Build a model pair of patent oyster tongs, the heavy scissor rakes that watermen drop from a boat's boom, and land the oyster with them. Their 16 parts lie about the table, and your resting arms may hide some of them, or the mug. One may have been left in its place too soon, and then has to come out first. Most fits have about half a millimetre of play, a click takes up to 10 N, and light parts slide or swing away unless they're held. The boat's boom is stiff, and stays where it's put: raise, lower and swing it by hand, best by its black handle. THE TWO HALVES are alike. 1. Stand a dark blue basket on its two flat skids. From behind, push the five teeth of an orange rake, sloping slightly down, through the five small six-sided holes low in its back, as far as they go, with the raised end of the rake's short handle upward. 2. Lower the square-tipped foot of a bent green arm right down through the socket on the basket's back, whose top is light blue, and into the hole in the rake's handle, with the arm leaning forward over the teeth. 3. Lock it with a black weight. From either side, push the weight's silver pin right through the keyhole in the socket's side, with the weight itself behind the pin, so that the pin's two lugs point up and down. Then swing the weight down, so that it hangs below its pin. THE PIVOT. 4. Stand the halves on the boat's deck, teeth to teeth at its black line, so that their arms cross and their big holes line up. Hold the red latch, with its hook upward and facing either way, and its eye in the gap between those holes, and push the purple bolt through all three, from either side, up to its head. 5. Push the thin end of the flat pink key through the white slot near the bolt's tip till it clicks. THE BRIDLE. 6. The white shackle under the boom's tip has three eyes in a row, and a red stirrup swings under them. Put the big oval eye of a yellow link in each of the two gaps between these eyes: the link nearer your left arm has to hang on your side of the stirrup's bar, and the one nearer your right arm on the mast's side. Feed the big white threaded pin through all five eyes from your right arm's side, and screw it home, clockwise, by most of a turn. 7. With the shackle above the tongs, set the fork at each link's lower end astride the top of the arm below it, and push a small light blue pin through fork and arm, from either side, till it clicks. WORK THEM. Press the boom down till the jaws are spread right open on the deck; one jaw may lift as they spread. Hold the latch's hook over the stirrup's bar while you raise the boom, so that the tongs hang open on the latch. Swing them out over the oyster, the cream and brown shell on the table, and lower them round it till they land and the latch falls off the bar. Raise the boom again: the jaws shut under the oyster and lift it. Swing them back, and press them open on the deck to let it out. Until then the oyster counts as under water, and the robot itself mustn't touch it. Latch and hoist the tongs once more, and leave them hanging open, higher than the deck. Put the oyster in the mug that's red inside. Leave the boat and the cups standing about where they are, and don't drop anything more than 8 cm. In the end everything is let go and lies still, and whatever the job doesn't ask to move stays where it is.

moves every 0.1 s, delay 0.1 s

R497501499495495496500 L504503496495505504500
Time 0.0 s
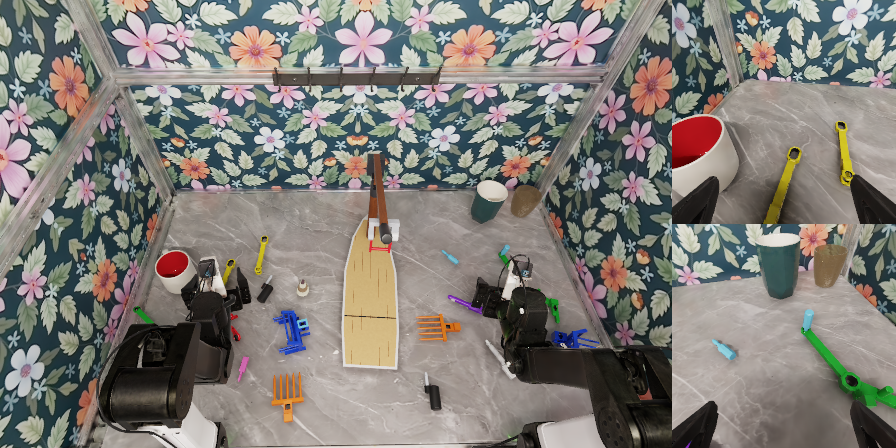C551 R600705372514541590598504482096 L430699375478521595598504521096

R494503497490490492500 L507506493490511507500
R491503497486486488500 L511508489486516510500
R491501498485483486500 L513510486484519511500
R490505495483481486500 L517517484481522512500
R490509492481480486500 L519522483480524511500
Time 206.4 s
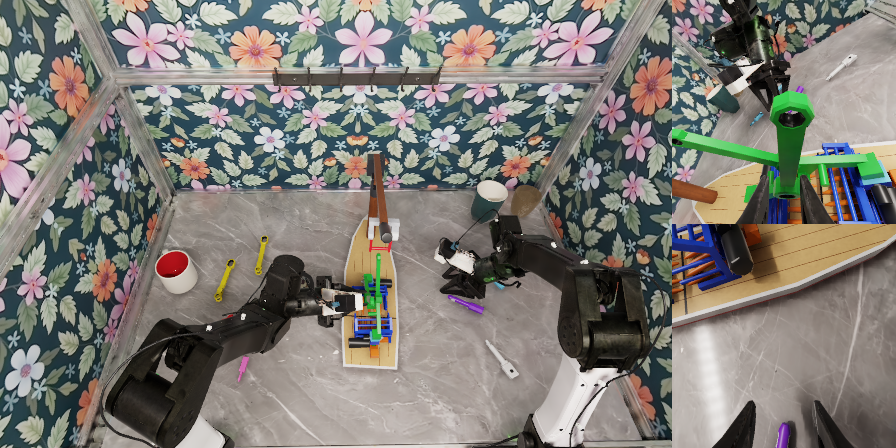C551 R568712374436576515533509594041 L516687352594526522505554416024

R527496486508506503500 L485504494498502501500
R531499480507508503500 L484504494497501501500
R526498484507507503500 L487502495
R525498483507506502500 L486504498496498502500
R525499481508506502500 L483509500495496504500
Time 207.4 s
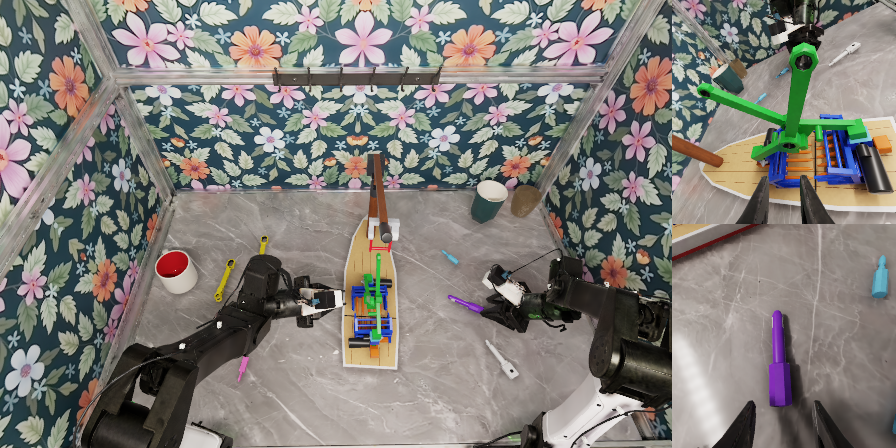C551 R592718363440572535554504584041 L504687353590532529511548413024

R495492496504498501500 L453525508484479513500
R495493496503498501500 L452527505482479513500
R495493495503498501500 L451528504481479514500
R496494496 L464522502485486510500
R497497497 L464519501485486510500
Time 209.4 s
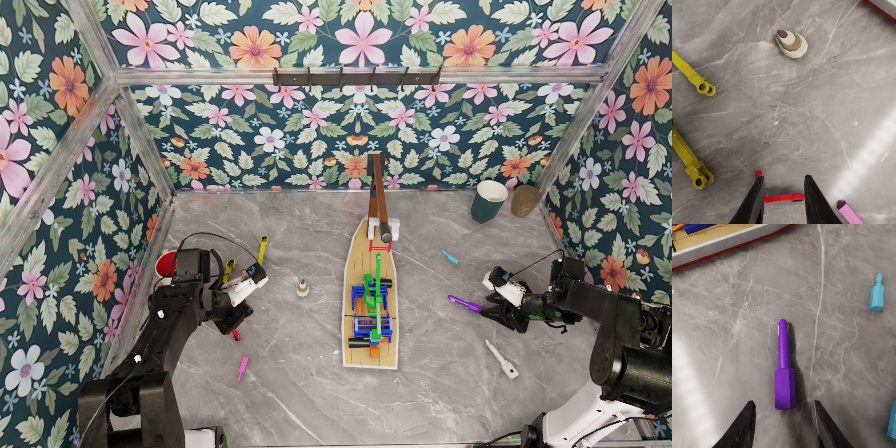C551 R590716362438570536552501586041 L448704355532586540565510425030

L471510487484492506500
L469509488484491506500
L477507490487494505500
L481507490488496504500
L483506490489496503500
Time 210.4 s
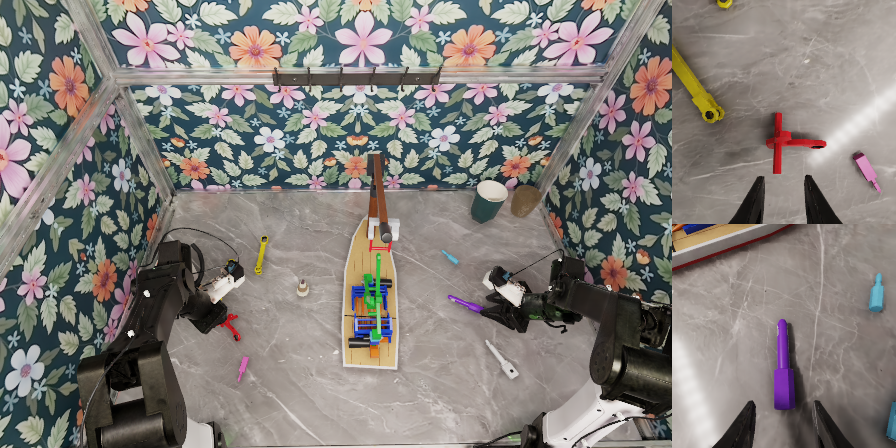C551 R590716362438570536552501586041 L434707351518595524575503434030

L487504493491497502500
L490504493492498501500
L493504494494498500500
L496504495495499500500
L497503495495499499500
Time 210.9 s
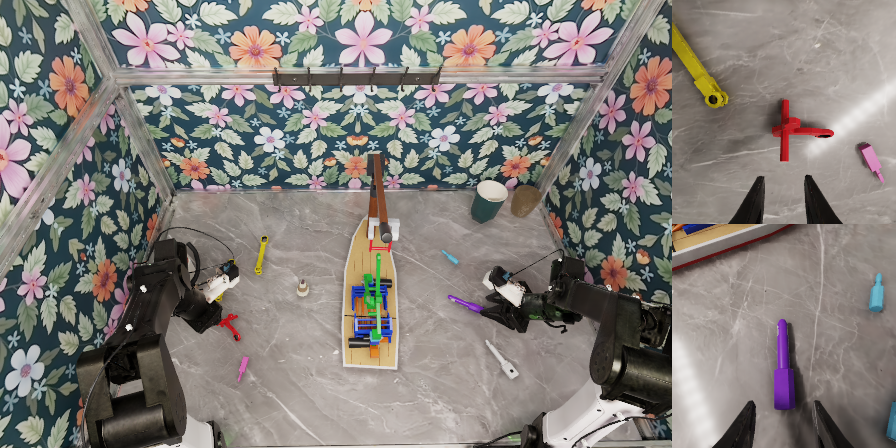C551 R590716362438570536552501586041 L431707350515597520577502436030

L497503496495499499500
L497503496496500499500
L498503497497500499500
L499502497
hold
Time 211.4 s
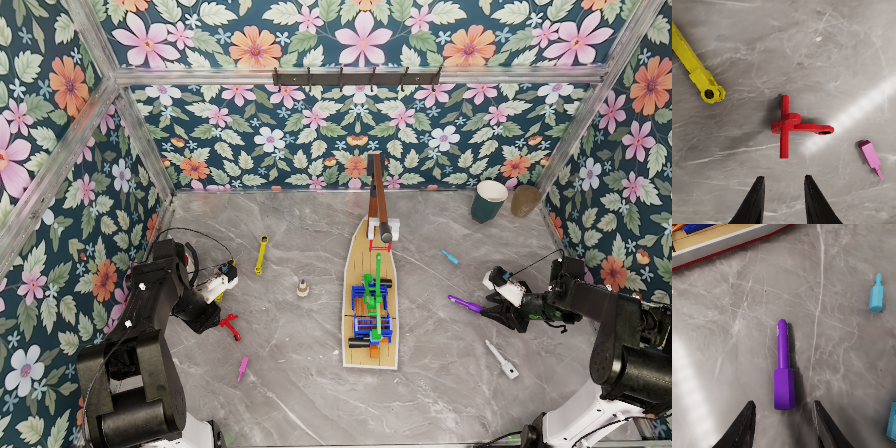C551 R590716362438570536552501586041 L430708349515597518578499437030

hold
hold
hold
hold
R496508503501499500500 L500506502
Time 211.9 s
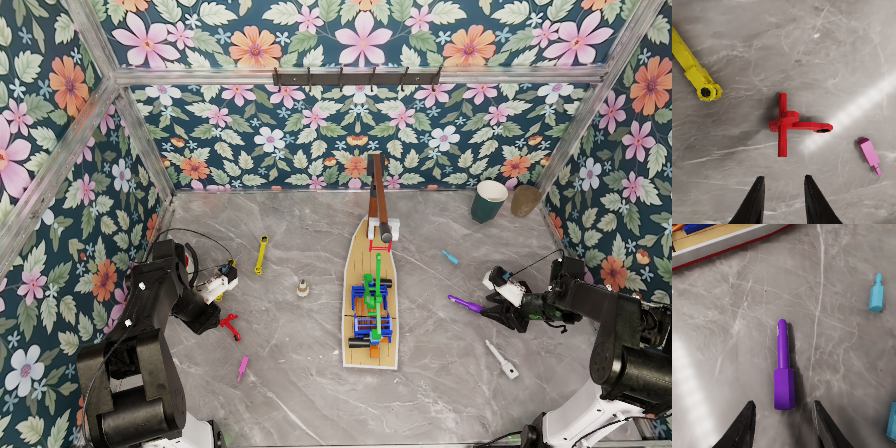C551 R590716362438570536552501586041 L430708349516597517577499436030

R494514505502498499500 L501511503
R492518506503498499500 L501515504
R492514504503498499500 L501513502
R493512502 L502515500
R494511503 L503515499500501500500
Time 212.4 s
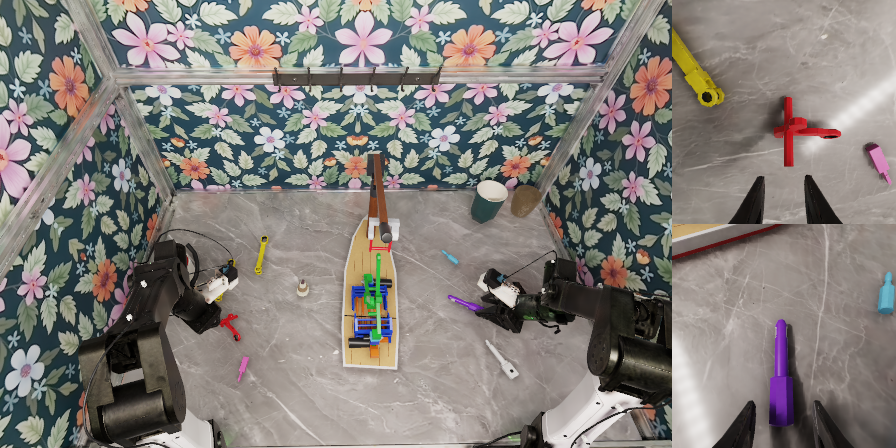C551 R589720364438570536550499587041 L430710350515597517577499436030

R494512502 L504516499
R494512500 L504514499
R496509499 L503514499
R497506498 L503514499
R497505498 L504515498
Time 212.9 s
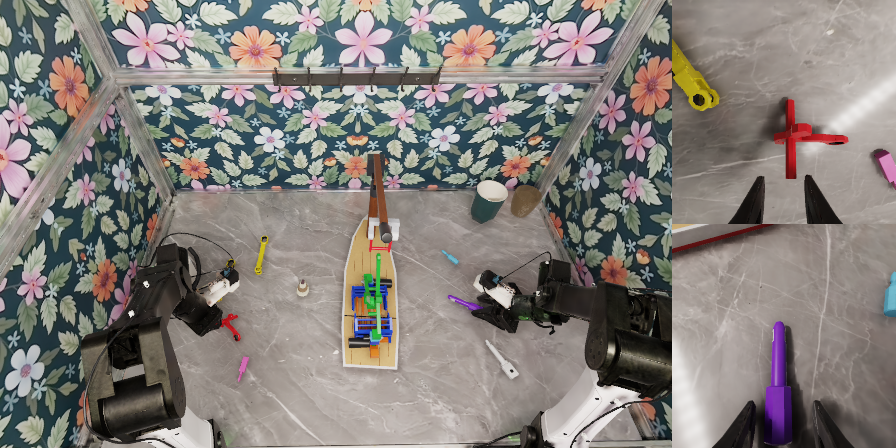C551 R588722365438569537549498587041 L430714351515597517577499436030

R497505497 L504512498
R497505496 L503509498
R497505496 L503506498
R498505496 L504506497
R499503498 L504506496
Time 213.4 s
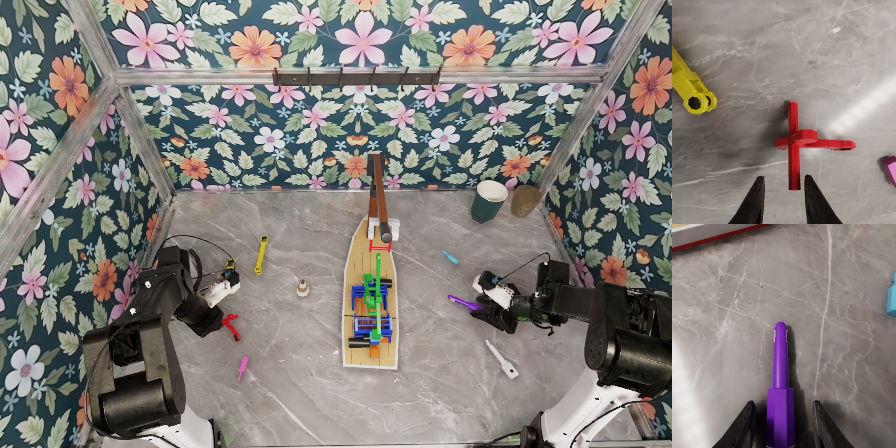C551 R587723365438569537549498587041 L430716351515597518577499436030

L504506496
L503505497
L502502498
hold
hold
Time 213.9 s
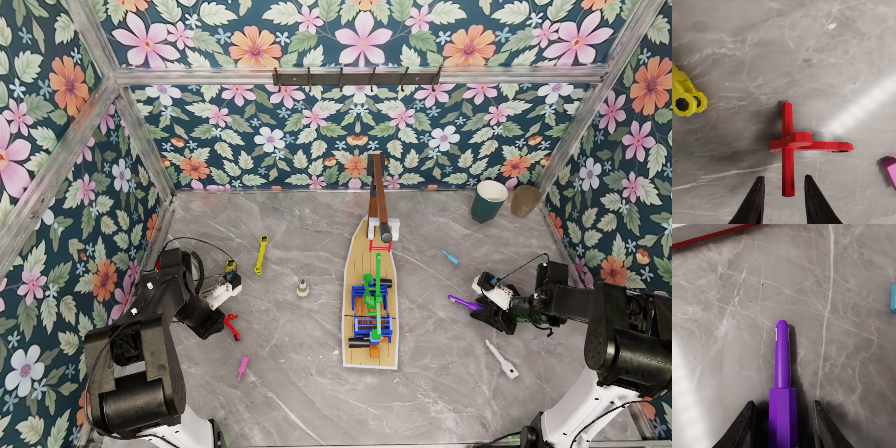C551 R587723365438569537550498587041 L430717350516597517577499436030

hold
hold
hold
hold
R500500500500500500467 L500500500500500500469
R500500500500500500467 L500500500500500500469
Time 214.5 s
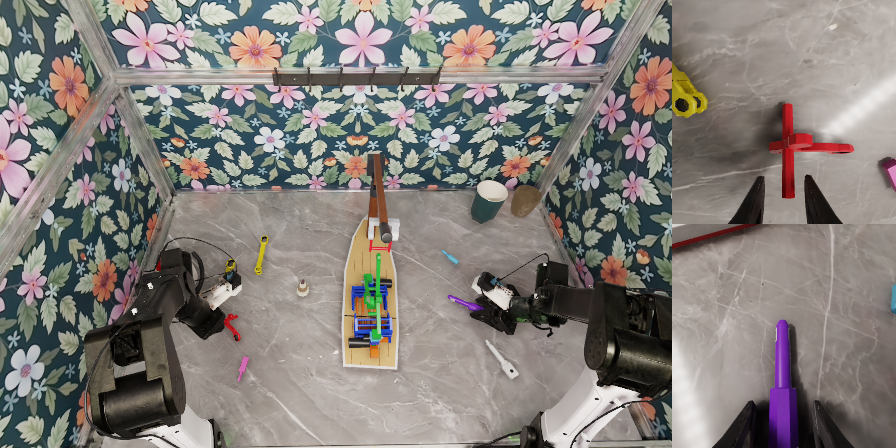C551 R587723364438569537550498587034 L430717350516597517577499436022

R500500500500500500482 L500500500500500500487
R500500500500500500491 L500500500500500500493
R500500500500500500491 L500500500500500500493
R500500500500500500491 L500500500500500500493
hold
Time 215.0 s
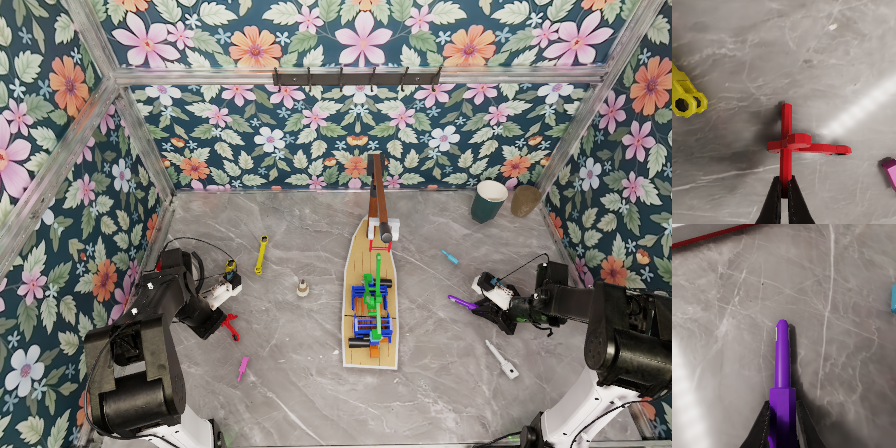C551 R587723364438569537550498587017 L430717350516597517577499436007

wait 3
R500488500 L500488500
R500477500 L500476500
R500471501 L500471500
R500467503 L500468503
R495470504503497500490 L504473504505503501493
R489475502502495500490 L509479504506505501493
R477475499502489501490 L515482507510509502493
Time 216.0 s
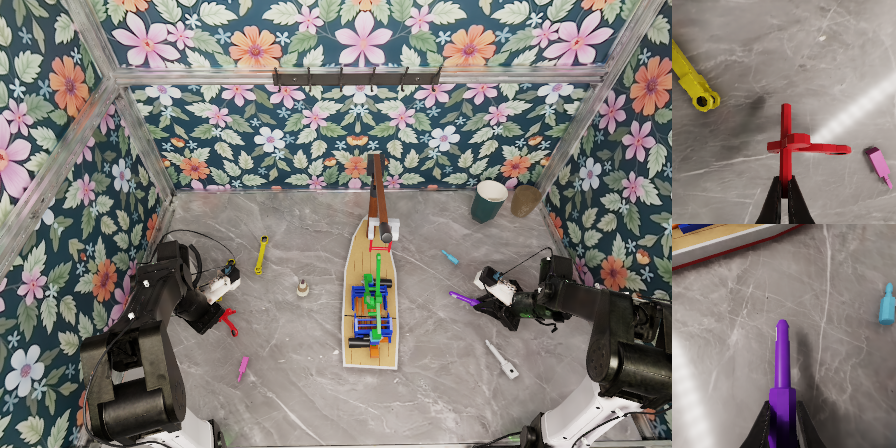C551 R586717364438570536549499587017 L431710351516597517576499435007

R467470498502485501490 L519482509514511502493
R467469499504484502490 L518485509514511502493
R465467497504483502490 L518485511516512501493
R464467494504483503490 L519484514517513501493
R464467493503483504490 L519485514516513501493
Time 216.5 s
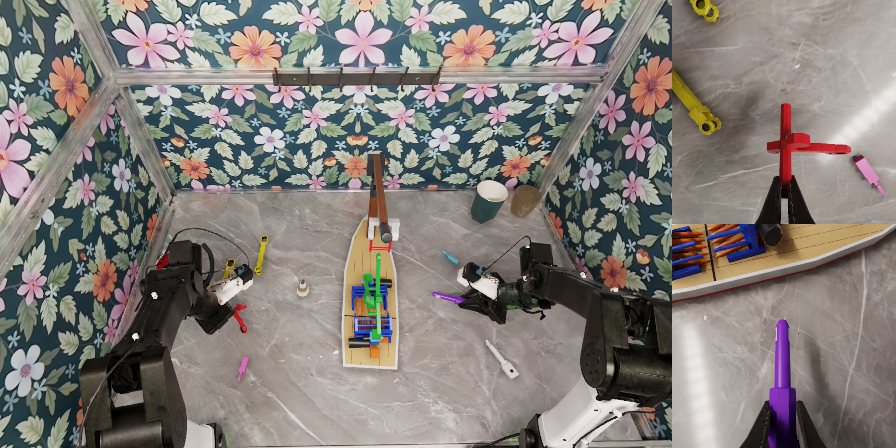C551 R574712363433570523533501594017 L438707352515595527568509428007

R462465492504482505490 L523482515518514500493
R462464491503482505490 L524481516519515500494
R466466491503484505490 L522482514518514499494
R466468490502485505490 L526479516520515499494
R467470488501485505490 L529477516522516499494
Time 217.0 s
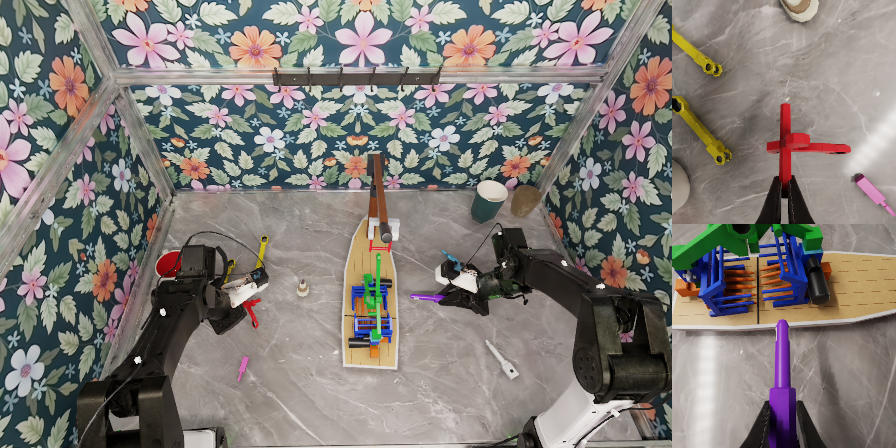C551 R560704360428569508511500599017 L446703354519590539556523420007

R468474490501488505490 L534474516524518499494
R470478493501491505490 L535471517525519499494
R474485495500495505490 L535470517526519499494
R476487499500498504490 L536469516527520499494
R483487502501500504490 L537468514527519499494
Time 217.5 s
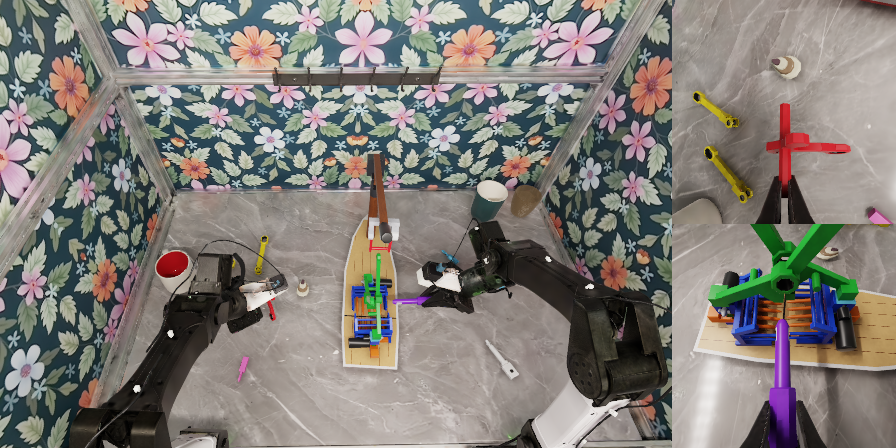C551 R549700356427568499498499600017 L456699357527581552541540418007

R489488505502501504490 L537465514528519498494
R495488506502501504490 L537463513528519498494
R497489505502501504490 L537463512528519497494
R497489503502500503490 L538462510529519497494
R497489503502500503490 L538461508529519497494
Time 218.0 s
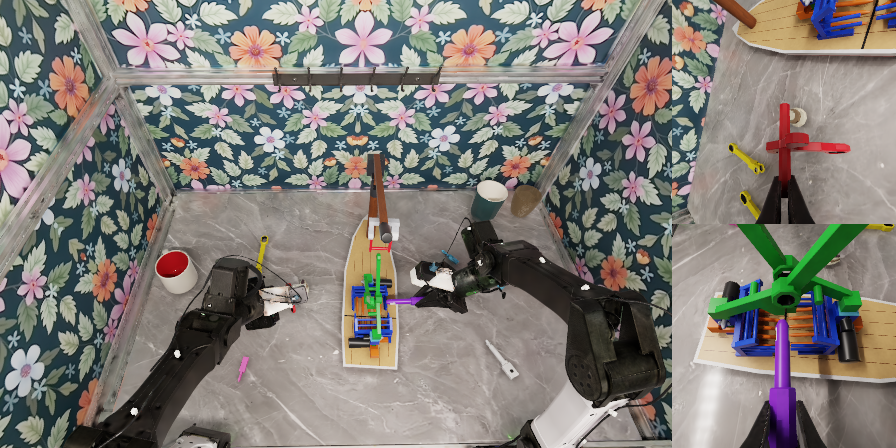C551 R546699356427568498498500600017 L471692359541565564521562424007

R497489503502500503490 L538459506530519496494
R498490503502500503490 L538456505530519496494
R498491503502500502490 L538455503530518495494
R499494501 L538454501531518495494
R500496501 L535455499530517494494
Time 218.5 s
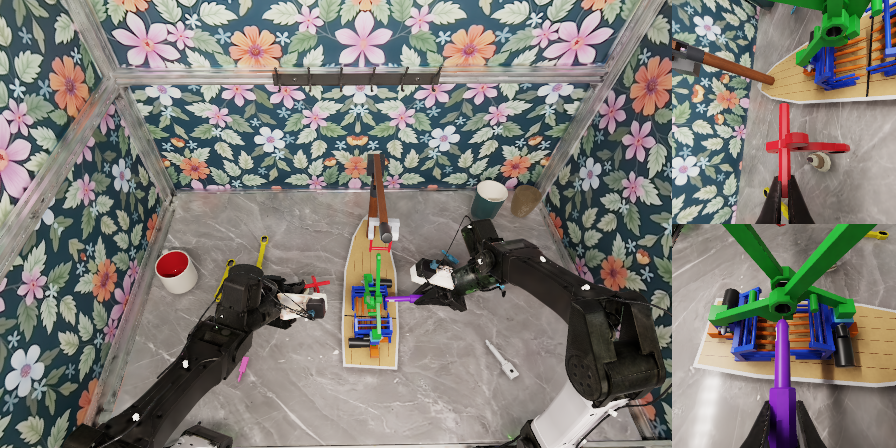C551 R545697357425566498498500600017 L485684358557546568508579440007

R501497500 L531457498529516494494
L528459498526514494494
L525462498524513495494
L518470499518509496494
L516475499515507496494
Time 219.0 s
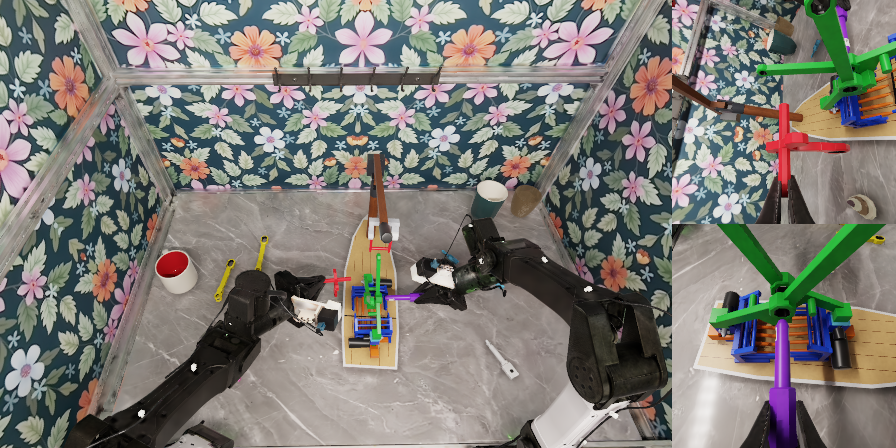C551 R545696357425566499498499600017 L495675357570527566503591459007

L515478498513506496494
L515480498512506497494
L513483499510504497494
L512484500509503498494
L512485501508502498494
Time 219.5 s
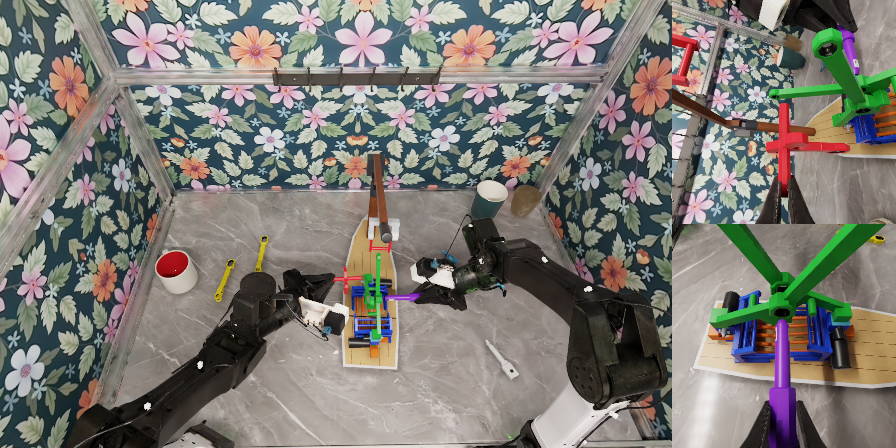C551 R545696357425566499498499600017 L500673356574521564502594467007

L510486503507500498494
L509485504507500498494
L506483506507499498494
L503482506507499497494
L502480506507499497494
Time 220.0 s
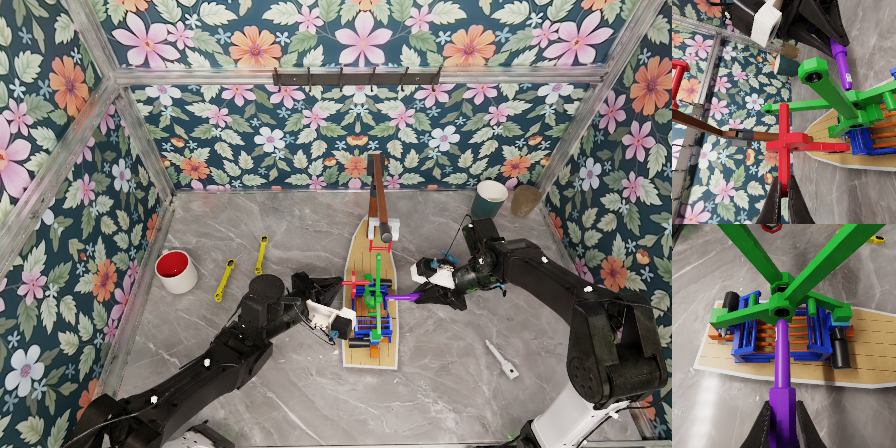C551 R545696357425566499498499600017 L504674355576521562501594467007

L502480506507499497494
L502480506507499497494
L502480506507499497494
L502482505506499497494
L501485504505500498494
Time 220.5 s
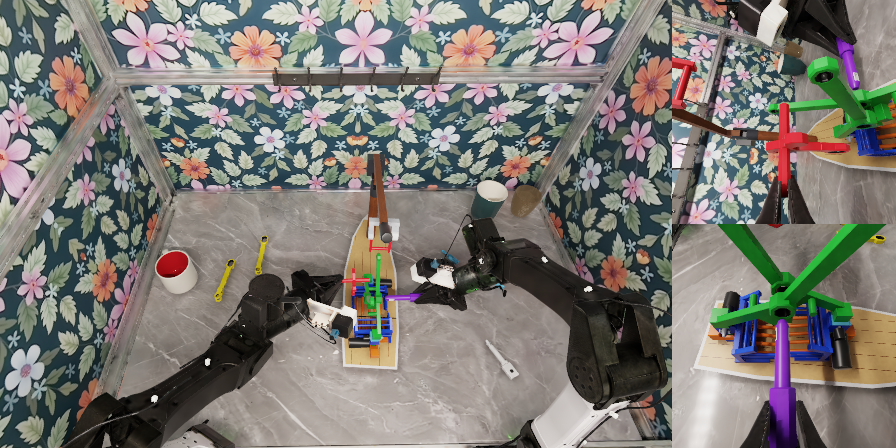C551 R545696357425566499498499600017 L504672356576518563502595469007

L501492502503500499494
L500497501
hold
hold
hold
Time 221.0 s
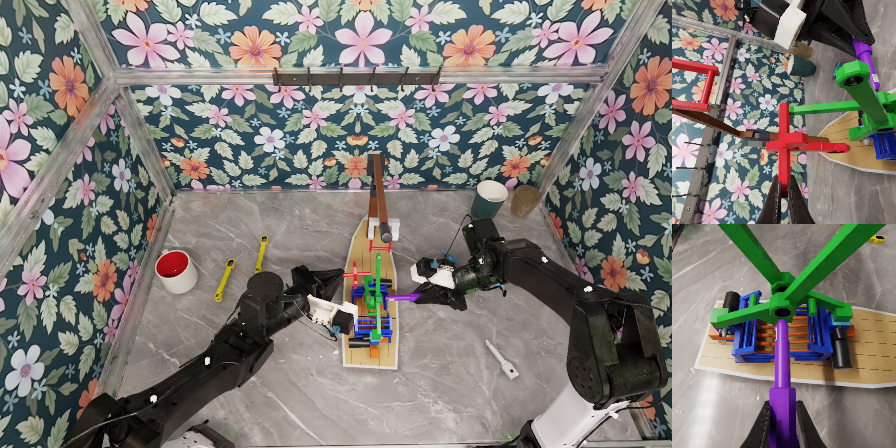C551 R545696357425566499498499600017 L504669356576515564504596473007

hold
R498500500 L508502500
R496500501 L516502500499500501494
R497500501 L523502500500501502493
R497500501 L523501501
R497500501 L518501503
R497500501 L514500503
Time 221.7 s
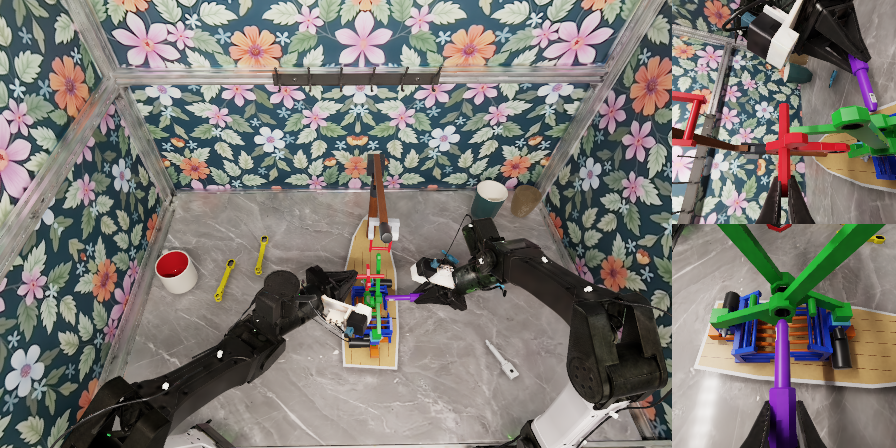C551 R545696357425566499498499600017 L512670356577517561501596472007

R497500501 L508500503
R497500501 L505500502
L502505502
L501509501
L500512500
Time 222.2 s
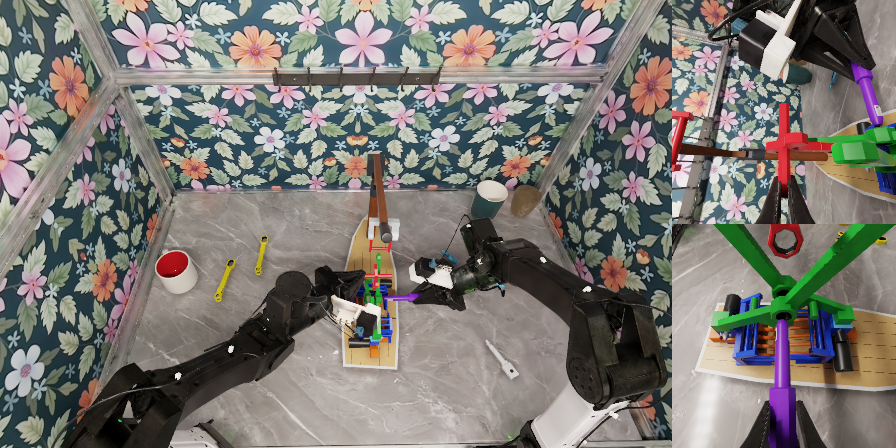C551 R544696357425566499498500600017 L515671357576517562501596473007

L499515498
L499517497
L499518497
L499517497
L498517496
